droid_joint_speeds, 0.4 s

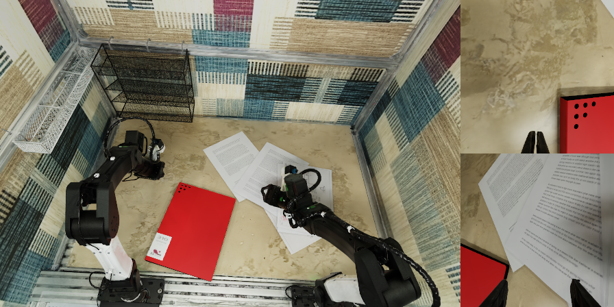R joints 25 79 37 0 -6 36, 328 -137 96, 61 40 -68, 2 -87 -49, 55. L joints 4 103 72 -42 21 13, 388 274 82, 28 -33 -90, -24 -93 26, 2. Camera -110 11 967, 57 0 -82, 4 -100 3

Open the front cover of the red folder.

[0.13, 0.40, 0.32, -0.18, -0.47, 0.36, 0.57, -0.05, 0.19, -0.02, 0.04, 0.02, 0.02, 1.00]
